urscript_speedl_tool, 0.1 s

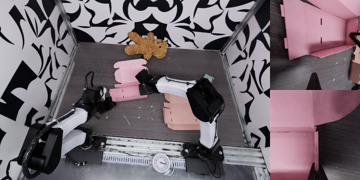R 74 810 458, -7 91 42, 99 -1 17, 5. L -115 800 353, 57 71 41, 74 -66 12, 0. Camera 840, 1 87 49, 100 -1 0

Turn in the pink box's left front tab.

speedl(in_tool([-0.003, -0.001, 0.005, 0.00, 0.00, 0.00]), a=5) # right
rq_move(255) # right
speedl(in_tool([0.021, 0.028, 0.057, -0.01, 0.01, -0.07]), a=5) # left
rq_move(255) # left
